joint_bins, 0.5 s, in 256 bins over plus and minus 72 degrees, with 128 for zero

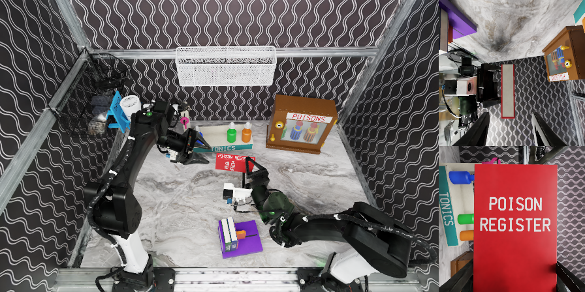R joints 54 88 28 67 35 -94, 310 -38 233, 94 33 11, -10 -4 99, 80. L joints -11 103 103 -77 56 -97, 331 100 277, -3 -84 -55, 99 -11 11, 52. Camera -122 51 888, 62 1 -78, 0 -100 -1

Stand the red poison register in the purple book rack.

128 128 128 128 128 128 180 124 126 122 138 127 122 142
